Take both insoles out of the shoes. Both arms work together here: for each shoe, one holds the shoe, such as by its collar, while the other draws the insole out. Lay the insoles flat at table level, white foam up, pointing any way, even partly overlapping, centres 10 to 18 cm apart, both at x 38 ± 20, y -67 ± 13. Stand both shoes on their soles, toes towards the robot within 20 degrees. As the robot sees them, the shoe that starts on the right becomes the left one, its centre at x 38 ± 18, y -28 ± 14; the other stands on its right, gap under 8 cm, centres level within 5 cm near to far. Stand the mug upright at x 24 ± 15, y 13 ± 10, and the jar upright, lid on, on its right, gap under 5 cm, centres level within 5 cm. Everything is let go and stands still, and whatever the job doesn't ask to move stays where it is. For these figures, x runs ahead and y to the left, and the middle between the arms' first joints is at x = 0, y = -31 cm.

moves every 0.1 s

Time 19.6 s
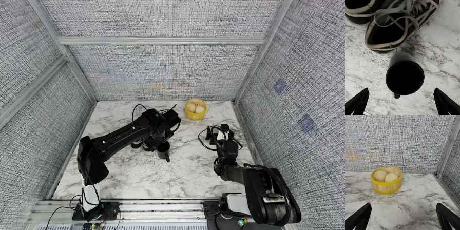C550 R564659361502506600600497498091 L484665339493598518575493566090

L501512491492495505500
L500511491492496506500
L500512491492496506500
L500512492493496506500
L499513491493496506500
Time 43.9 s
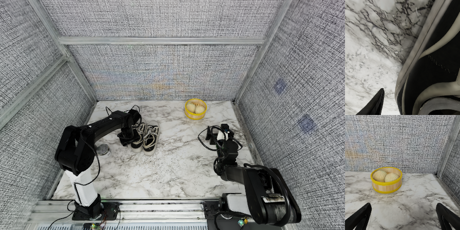C550 R564659361502506600600497498091 L438691349491600497587510548047

L497516496498501497500
L497516496498501498500
L497513496498501498500
L498511496498501498500
L498510496498501498500
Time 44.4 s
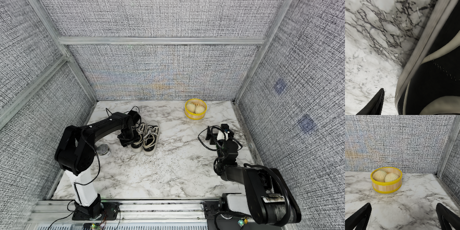C550 R564659361502506600600497498091 L438693349491600497588509547047

L498510496498501498500
L498509496497501498460
L498509496497500498460
L499508496497500498473
L500507497498499499490
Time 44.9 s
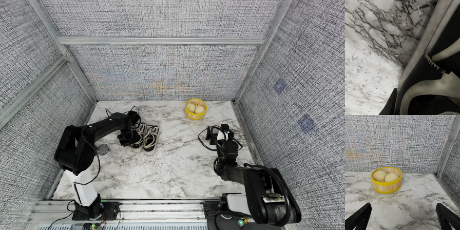C550 R564659361502506600600497498091 L438694349492600496588509546011

L500507497499499499490
L500506497499499499490
L500506497
L499506497
L499506497
L499506497
L499506496
L499506496
L499506496
L499506497
L499506497
L500506497
L500506497
L499506497
L500506497
R501500499495500500485 L496492496
R502500498490500500485 L492477495
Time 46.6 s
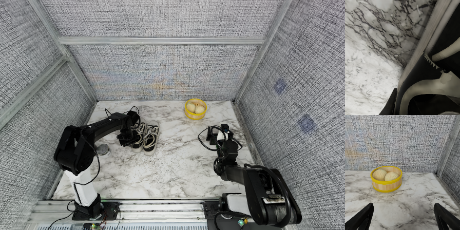C550 R564659360502508600600497498080 L438694349493600497589508546011

R503499497486500501492 L489463495
R502499499489499501500 L489463495
R503509498484499501485 L489451495500500501490
R503517496480499501485 L492441498503502500490
R503511495480499501492 L493433501505504500490
